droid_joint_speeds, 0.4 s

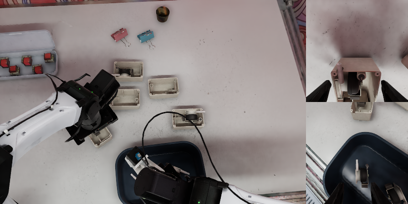R joints 74 74 44 -30 8 26, 110 -14 96, 28 44 -85, 72 -68 -12, 41. L joints -34 102 66 -53 -5 -69, 268 138 39, 6 5 -100, 59 -81 0, 77. Camera 10 -15 878, 38 -2 -93, 1 -100 2

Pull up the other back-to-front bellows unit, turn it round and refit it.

[0.00, 0.00, 0.00, 0.00, 0.00, 0.00, 0.54, 0.00, 0.00, 0.00, 0.00, -0.01, 0.00, 0.48]
